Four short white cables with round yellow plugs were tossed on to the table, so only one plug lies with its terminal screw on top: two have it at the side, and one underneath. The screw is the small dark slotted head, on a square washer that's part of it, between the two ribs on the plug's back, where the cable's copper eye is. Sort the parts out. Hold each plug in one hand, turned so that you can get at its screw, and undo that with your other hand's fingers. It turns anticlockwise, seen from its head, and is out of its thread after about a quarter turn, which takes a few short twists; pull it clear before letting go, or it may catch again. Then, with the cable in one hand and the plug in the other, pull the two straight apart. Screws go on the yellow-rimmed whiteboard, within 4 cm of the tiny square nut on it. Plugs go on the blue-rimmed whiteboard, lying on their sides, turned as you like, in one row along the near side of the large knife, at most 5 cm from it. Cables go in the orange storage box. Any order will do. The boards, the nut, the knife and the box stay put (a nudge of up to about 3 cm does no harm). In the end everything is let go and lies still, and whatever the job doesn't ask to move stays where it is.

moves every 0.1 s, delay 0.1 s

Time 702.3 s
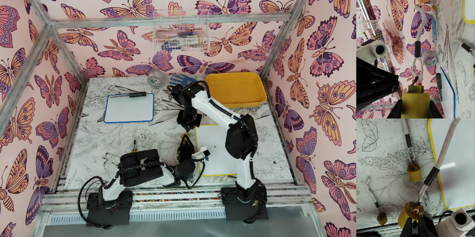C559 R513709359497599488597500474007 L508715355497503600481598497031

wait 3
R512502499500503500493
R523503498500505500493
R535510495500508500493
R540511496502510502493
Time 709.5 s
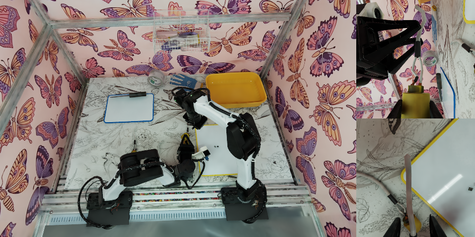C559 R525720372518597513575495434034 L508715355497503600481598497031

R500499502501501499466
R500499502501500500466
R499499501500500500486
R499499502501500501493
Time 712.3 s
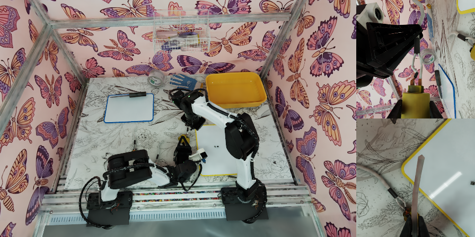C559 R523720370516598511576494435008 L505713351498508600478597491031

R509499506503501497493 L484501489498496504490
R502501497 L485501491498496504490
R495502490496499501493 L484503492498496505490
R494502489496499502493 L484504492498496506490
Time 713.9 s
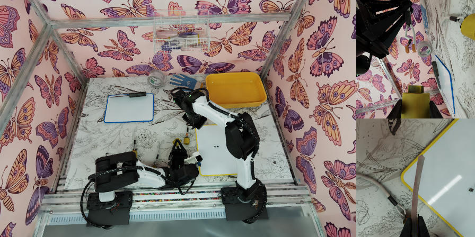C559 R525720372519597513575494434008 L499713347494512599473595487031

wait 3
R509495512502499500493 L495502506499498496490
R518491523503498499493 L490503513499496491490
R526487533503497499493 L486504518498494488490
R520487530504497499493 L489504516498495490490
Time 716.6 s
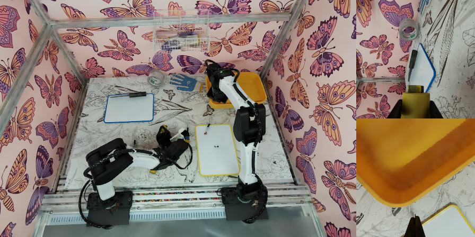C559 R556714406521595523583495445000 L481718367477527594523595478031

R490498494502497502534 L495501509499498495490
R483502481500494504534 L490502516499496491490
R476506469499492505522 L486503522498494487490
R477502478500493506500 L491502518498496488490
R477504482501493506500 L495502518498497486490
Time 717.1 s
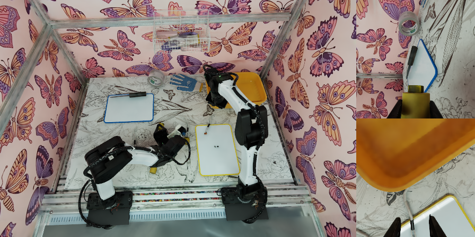C559 R552716396518596520586494450033 L476719372473529592530593479031

R477509481501493506500 L497501520498497484490
R476515473499492506500 L495501524498496482490
R474521474499492506500 L493501526498495481490
R476525480501494506500 L493502526497495480490
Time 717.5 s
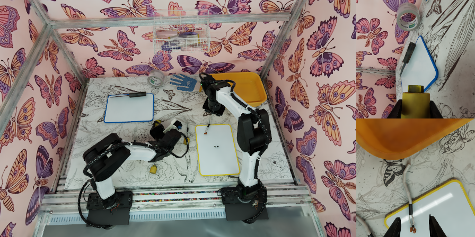C559 R547721387514597517590495456033 L472720377472534590543588480031

R478529484502495506500 L495503525497495481490
R484520493503497505500 L493504528496494479490
R487507503504499505500 L490506531496493477490
R490497510506500504500 L487509534495492475490
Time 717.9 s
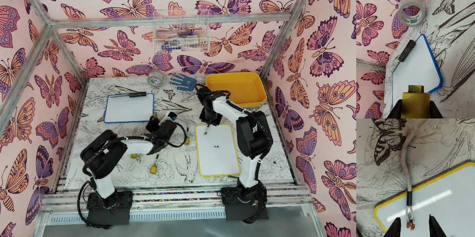C559 R544729381511598516592496460033 L467720385471541587561578484031

R492496509505501503500 L486511535494492474490
R494496506504501503500 L488513535494493474490
R494497505503500503500 L489516534493493474490
R495497504502500502500 L489517533492493475490
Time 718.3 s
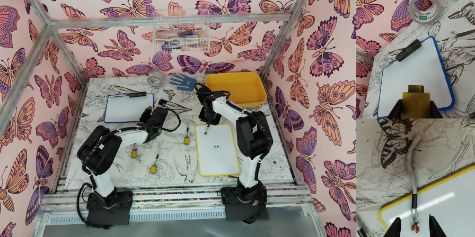C559 R543728382510598519592499460033 L460719396472549583579560491031

R496499502 L489517533492493474490
R498500500 L489516533492493474490
L489517532492493474490
L489520532492493474490
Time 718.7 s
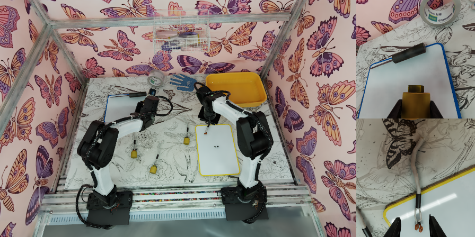C559 R542728383509598520592500460033 L453719407476558578592539499031

L489522532492493474490
L490526531492493474490
L491529530492494475490
L497525520494497482490
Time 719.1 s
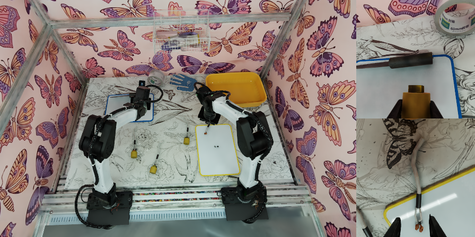C559 R542728383509598520592500460033 L447723417483565574598517508031

L500527515494498485490
L503527512495499488490
L503527515496499489490
L500522512497499492490
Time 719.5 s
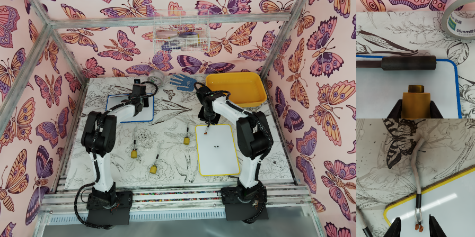C559 R542728383509598520592500460033 L446729421488570571599506511031

L500520510498500495490
L502517510499501496490
L503517510500501496490
L503517511500501497490
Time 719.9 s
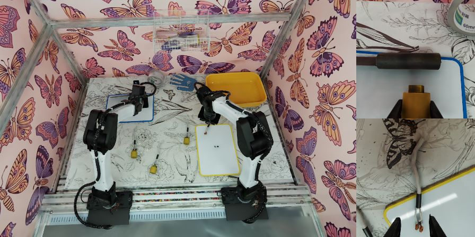C559 R542728383509598520592500460033 L445733421489572569599503512031

L502516511501501497490
L502515511501501497490
L501515512501501497490
L501513510501501497490
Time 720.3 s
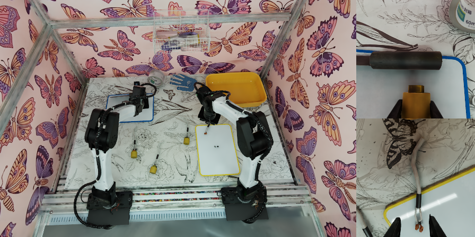C559 R542728383509598520592500460033 L445735422489572569599503512031

L501511509
L502508509
L502508508
L502508507
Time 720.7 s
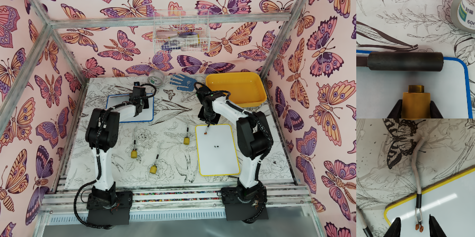C559 R542728383509598520592500460033 L445736423490571570599502512031

L501507506
L501503504
L501499503500500499518
L501499502500500500518
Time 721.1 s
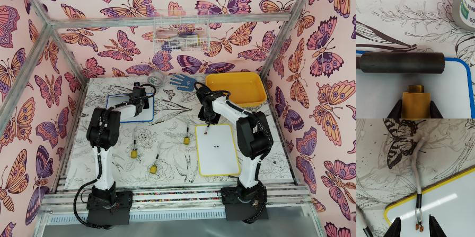C559 R542728383509598520592500460033 L446738424492571569599500511031

L500500500500500500517
L500503498
L500504497
L499504497
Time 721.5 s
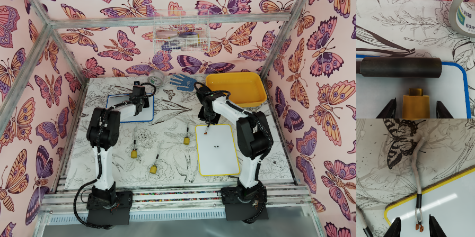C559 R542728383509598520592500460033 L446737425492571570599500511048

L499504497
L499504497
L499503497
L499503497
L500503497
L500503498
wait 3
R501510499
R502517497498500500500
R503523496
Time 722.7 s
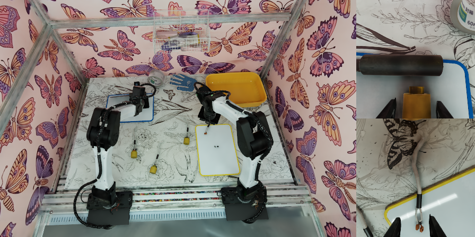C559 R542728383508598521592501460033 L446738425492571570599500511048

R504527493496500499500
R504528494496500499500
R503525496497500499500
R503522497
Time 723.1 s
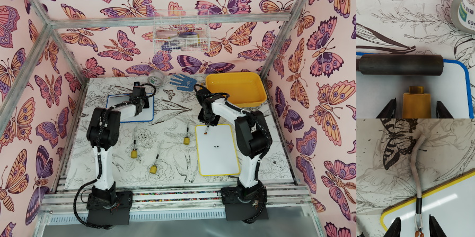C559 R542733383509598519592500460033 L446738425492571570599500511048

R504521497
R504521497
R505522497497500499500
R505520496497500499500
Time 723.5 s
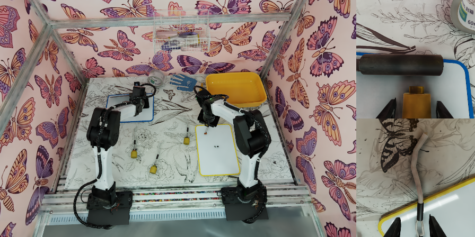C559 R542736383508598520591500460033 L446738425492571570599500511048

R505517495497500499500
R504514494497499499500
R504513495497499499500
R504513494497499499500
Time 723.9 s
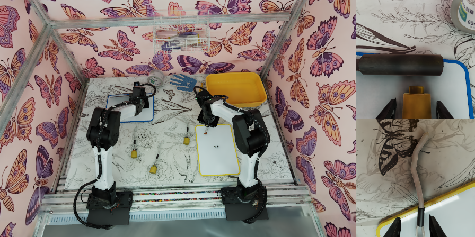C559 R542737384508598520592500460033 L446738425492571570599500511048

R504511494497500499500
R502507496
hold
hold
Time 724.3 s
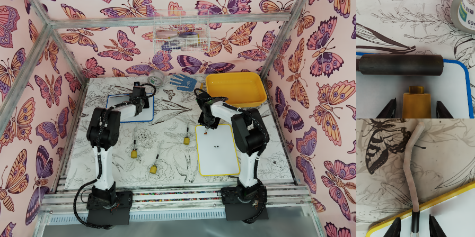C559 R543740382509598517592498460033 L446738425492571570599500511048

R500500500500500500467
R500500499500500500467
R500500500500500500486
R500500499500500500493
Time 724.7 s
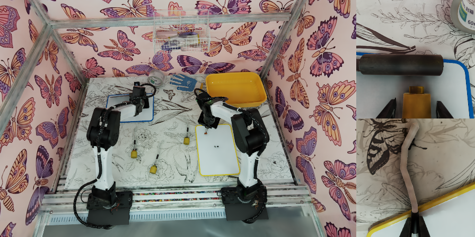C559 R543740382509598517592499460008 L446738425492571570599500511048

R500499500500500500493
R500499500500500500493
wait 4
R499481497 L501485492
R498463495 L502471484
R497449495 L503465473500501500508
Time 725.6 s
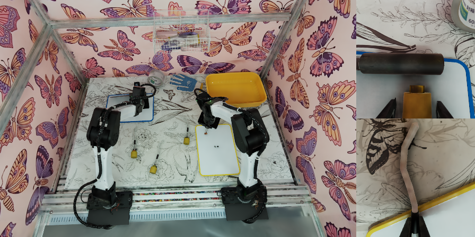C559 R543739381510598515592497460008 L445740422491573568599501512048

R496437498 L506454468502502499508
R497445498503500501493 L509455475504502499505
R500455499 L511466471503503499500
R503464500501501499493 L510478465502503499500
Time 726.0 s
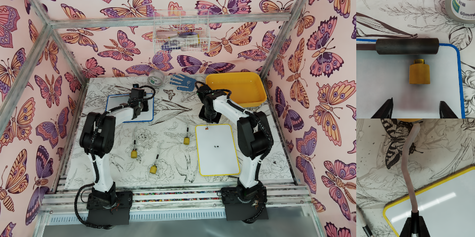C559 R543725383509598518592499460008 L447730414493573568600501509056

R505465504 L509484458501504499500
R510470514503501499493 L511481460503504499500
R516475523504501498493 L513476464505504498500
R520481529505501497493 L513476465506504498500
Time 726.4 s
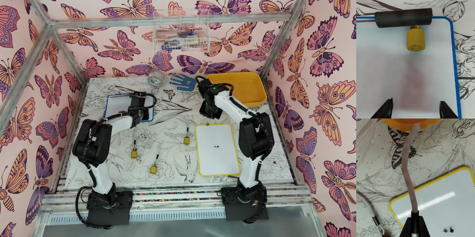C559 R544716386509598520591500459008 L449732398495576565600503505056

R522489534505500496493 L513477464505504498500
R523494536505500495493 L512479463505504498500
R524495538505500495493 L512481463505504497500
R524494541506500495493 L511483461504503498500
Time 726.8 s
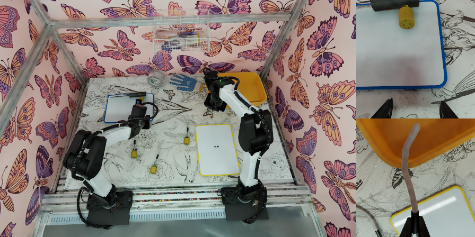C559 R551715396511597522590500457008 L453730384499576565600503499056

R524493542507499495493 L511484461504503498500
R524493542507499495493 L511485461504503498500
R524493543507500495493 L509488459502503498500
R524493544508500495493 L508490458501503499500
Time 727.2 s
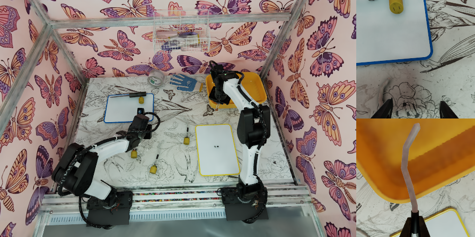C559 R558715408513596526590499457008 L457728370504574567600502493056

R524494543508500495493 L507491457501502499500
R524497542507500495493 L507493456501502499500
R524498543508500495493 L505494455500502499500
R523499542507500495493 L504495456500501500500
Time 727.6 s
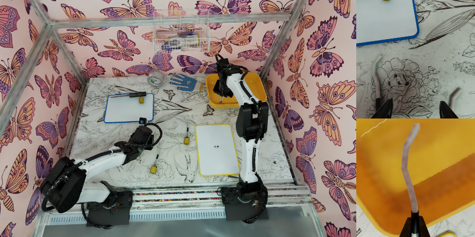C559 R565716421516594532590500456008 L461726356508574567599501487056

R521505536506500496493 L503496456500501500500
R518508533506500496493 L502497455499501501500
R517513529505500496493 L500499455499500501500
R513518526506500497493 L499499456499499501500
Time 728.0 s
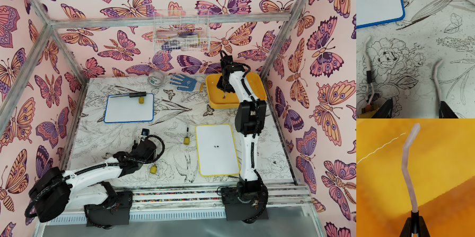C559 R571721430518592534590499456008 L466726342513574565598500480056

R510521524506500497493 L498501456499499501500
R508524520506500497493 L496502457500498501500
R506530518505500498493 L495502458500498501500
R506536515503501498493 L494502458500497501500
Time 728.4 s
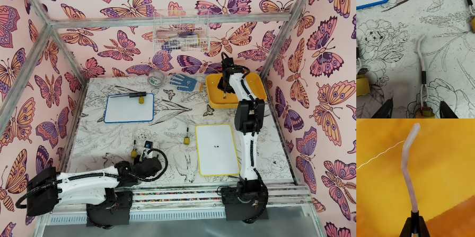C559 R573729434518591536590499456008 L470727327517576563596500474056

R507538515503501498493 L494502460501497501500
R505525513504501498493 L492500476501495501500
R504512510504501498493 L491496492502494500500
R503500510505501498493 L493491504502493498500
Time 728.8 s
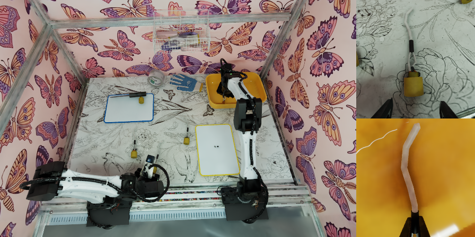C559 R574738435519592536590499456008 L470730315517577562596502472056

R503500508504501498493 L496490504503495498500
R503500506503501498521 L497490504502497499500
R503501505502501498521 L498490504502498500500
R503501504502500498517 L499491503
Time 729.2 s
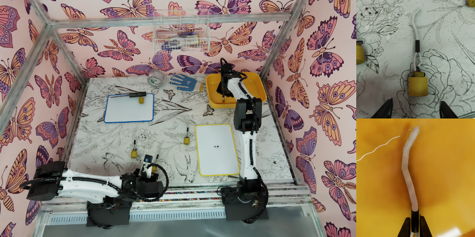C559 R574738437519590538590499456027 L469729316515576563597501475056

R502501502 L499494502
R501502501 L498497501
hold
hold
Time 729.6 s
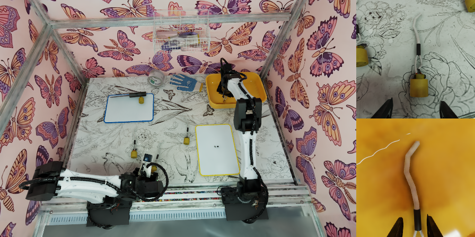C559 R575738438521590539590499456028 L468727316515575564597502476056

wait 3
R499486497
R497471495
R497460493
R496456496
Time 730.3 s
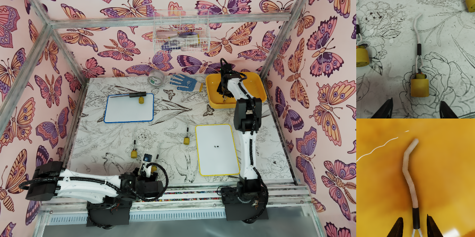C559 R575737436521591537590497456028 L468727316515575564597502476056

R496452497
R496451496
R496450496503501501500
R496450496504501501500
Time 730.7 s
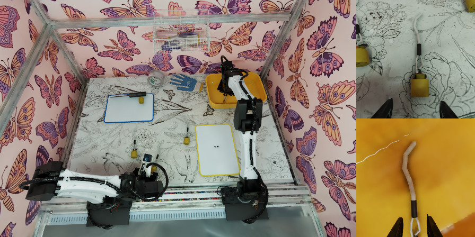C559 R575732436521591535590496456028 L468727316515575564597502476056

R496453497504501501500
R496458495503501501500
R496460496504501501500
R495463496504501501500
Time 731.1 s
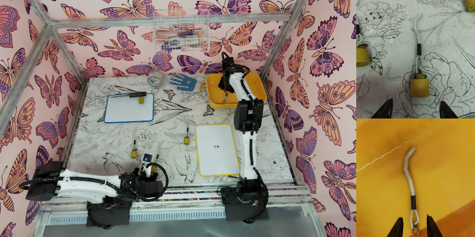C559 R575726435521591536590497456028 L468727316515575564597502476056

R495464496504501501500
R495462497504501501500
R494462499505501501500
R495466499505501501500
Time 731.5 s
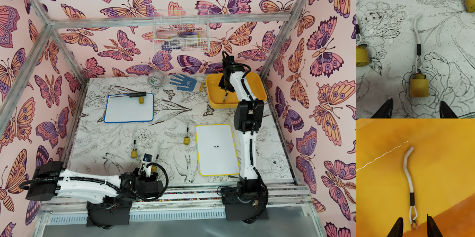C559 R575723435521591535590496456028 L469727316515575564597501476056

R495474497504501501500
R494476497503501501500
R494476498504501501500
R494475498504501501500
